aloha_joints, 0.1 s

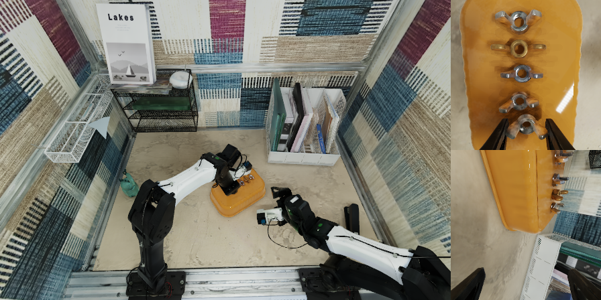R joints 40 59 19 6 18 -79, 266 -144 99, 78 28 -55, 52 19 83, 88. L joints -38 109 86 -50 6 21, 326 28 94, 15 -27 -95, -86 -50 1, 42. Camera -106 52 891, 62 0 -78, -2 -100 -1
[-0.659, 1.895, 1.498, -0.868, 0.111, 0.368, 0.47, 0.705, 1.031, 0.340, 0.099, 0.307, -1.383, 0.99]

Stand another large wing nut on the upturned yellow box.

[-0.656, 1.909, 1.492, -0.855, 0.099, 0.362, 0.41, 0.705, 1.031, 0.340, 0.099, 0.307, -1.383, 1.00]
